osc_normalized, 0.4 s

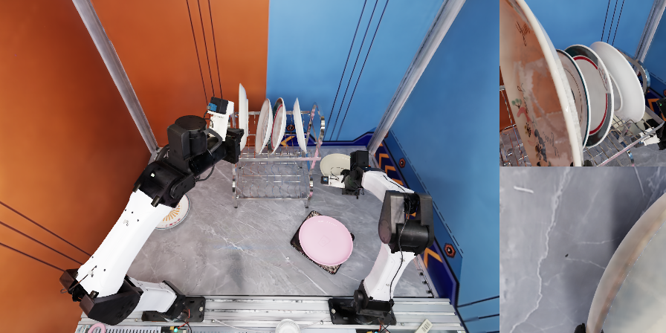R 460 -351 71, 46 -7 -89, 88 -11 46, 4. L 339 77 486, 81 -53 -23, -52 -85 12, 4. Camera -114 35 889, 64 3 -77, 1 -100 -2

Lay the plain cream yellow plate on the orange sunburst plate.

[-0.003, 0.002, 0.002, 0.000, 0.000, 0.000, 1.00, 0.182, -0.003, -0.077, 0.001, 0.027, -0.007, 1.00]
